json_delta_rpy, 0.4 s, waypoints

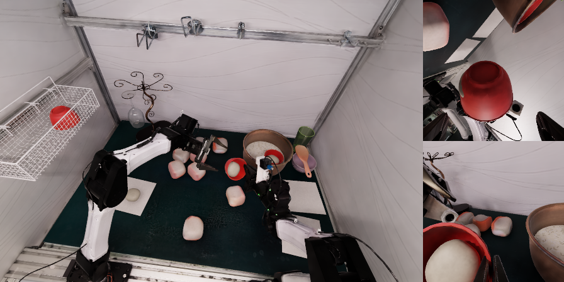R 373 -174 189, 87 49 -6, 47 -87 -14, 7. L 390 -63 208, -13 -93 -34, 70 -33 64, 94. Camera -91 -58 804, 69 4 -72, 10 -99 4

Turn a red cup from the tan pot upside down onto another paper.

{"right": {"position": {"x": 2.4, "y": -3.0, "z": 15.7}, "rotation": {"roll": 1.0, "pitch": -2.7, "yaw": -1.1}, "grip": 0.00}, "left": {"position": {"x": 0.5, "y": 0.4, "z": 0.6}, "rotation": {"roll": -0.5, "pitch": 0.5, "yaw": -0.3}}}
